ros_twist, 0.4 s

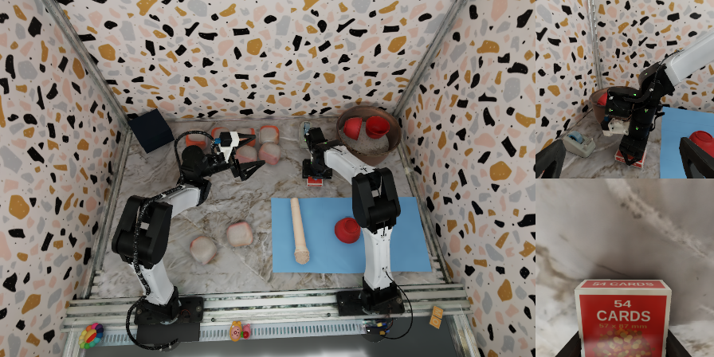R 455 -187 17, 22 -2 -98, -7 -100 0, 58. L 407 29 263, 26 -96 11, -96 -26 0, 93. Camera -89 21 978, 49 -3 -87, -4 -100 1

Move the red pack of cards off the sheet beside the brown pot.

right_twist: {linear: {x: 0.000, y: -0.001, z: -0.001}, angular: {x: 0.00, y: 0.00, z: 0.00}}
right_gripper: {position: 0.052}
left_twist: {linear: {x: 0.001, y: -0.011, z: 0.007}, angular: {x: -0.04, y: -0.04, z: -0.04}}
left_gripper: {position: 0.094}
